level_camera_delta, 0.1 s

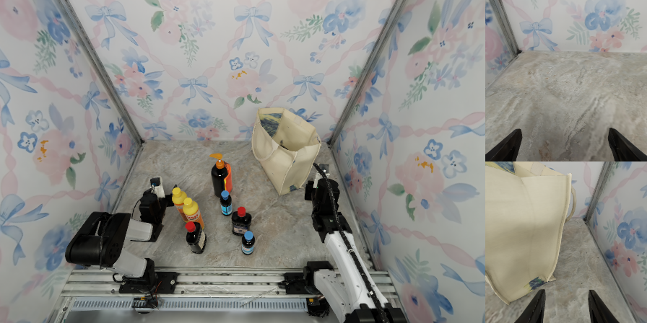R 302 664 442, 25 38 89, 97 -15 -20, 41. L -349 795 490, -9 28 95, 100 2 9, 92. Camera 889, 1 78 63, 100 -1 0

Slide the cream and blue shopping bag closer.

R481483505483479489499
